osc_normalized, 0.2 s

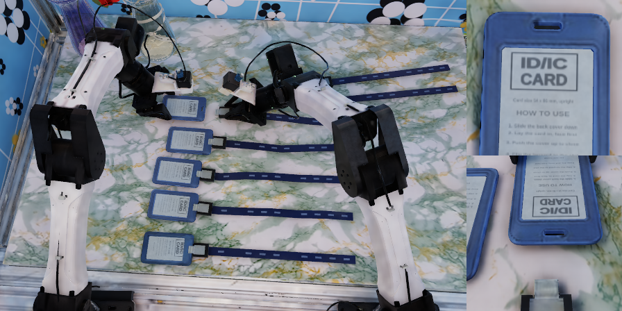R 478 17 15, 3 82 -57, 100 -6 -4, 29. L 493 170 20, -4 -45 -89, -100 5 2, 68. Camera 3 -5 852, 39 1 -92, 1 -100 -1

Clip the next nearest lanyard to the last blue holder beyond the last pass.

[-0.002, 0.003, -0.012, 0.003, -0.003, 0.000, 0.69, -0.009, 0.002, -0.018, -0.004, 0.004, 0.000, -0.14]
